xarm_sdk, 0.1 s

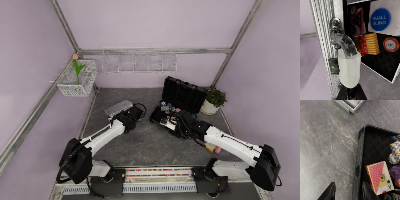R 237 -70 159, 41 48 -77, 89 -38 24, 38. L 316 237 170, 65 45 -62, -52 -33 -79, 14. Camera -118 56 879, 63 -1 -78, -2 -100 0
right.set_servo_cartesian([236.9, -70.0, 158.9, 162.7, -36.0, 77.5])
right.set_gripper_position(348)
left.set_servo_cartesian([315.9, 237.3, 169.6, -128.2, 1.2, -56.1])
left.set_gripper_position(126)

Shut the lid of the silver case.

right.set_gripper_position(357)
left.set_servo_cartesian([287.1, 221.4, 129.2, -128.4, 0.4, -54.5])
left.set_gripper_position(0)
